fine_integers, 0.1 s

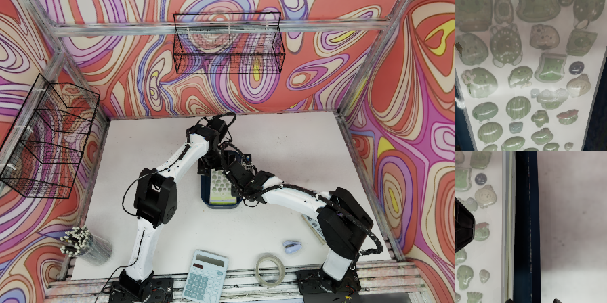R 325 -47 77, 50 4 -87, -6 -99 -9, 27. L 386 35 83, -3 -22 -97, -4 -97 22, 91. Camera -84 30 937, 55 -3 -83, -5 -100 0
32509,-4687,7745,-29693,1231,-7868,2749,38609,3537,8293,29159,-602,-415,9080

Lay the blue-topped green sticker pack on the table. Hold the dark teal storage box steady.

32941,-4725,5776,-29715,1100,-7737,2314,38837,3628,5542,29136,-768,-405,9080
